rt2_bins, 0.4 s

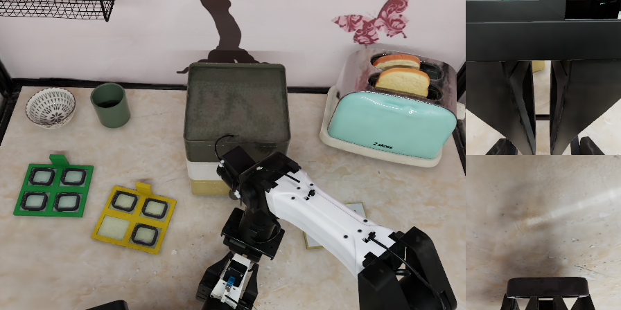R 277 -32 76, -22 18 -96, -42 -90 -8, 13. L 266 -28 68, 89 -40 -21, -43 -90 -8, 49. Camera 5 0 867, 54 -1 -84, 1 -100 2

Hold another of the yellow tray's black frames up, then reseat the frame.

0 127 128 124 128 129 126 255 128 128 128 128 127 130 163
